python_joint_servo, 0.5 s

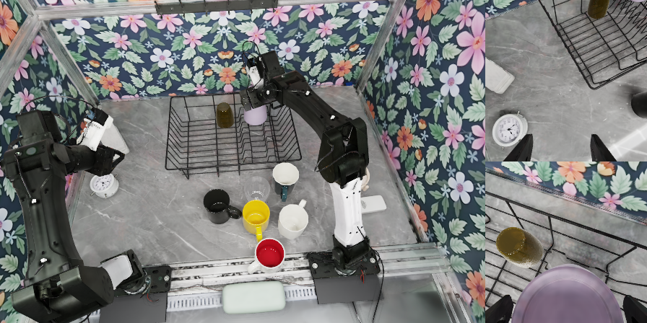R joints 21 122 114 -41 0 1, 532 -95 190, 61 24 -76, 37 -93 -1, 95. L joints 19 65 76 -68 30 38, 271 311 284, 59 -30 -75, -46 -89 -1, 50. Camera -162 -8 885, 53 -3 -85, -8 -100 -2
right.servo_j([0.373, 2.130, 1.984, -0.712, -0.008, 0.019])
right.gripper.move(0.095)
left.servo_j([0.335, 1.133, 1.325, -1.195, 0.517, 0.655])
left.gripper.move(0.050)

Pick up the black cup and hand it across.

right.servo_j([0.391, 1.961, 2.063, -1.042, -0.011, 0.008])
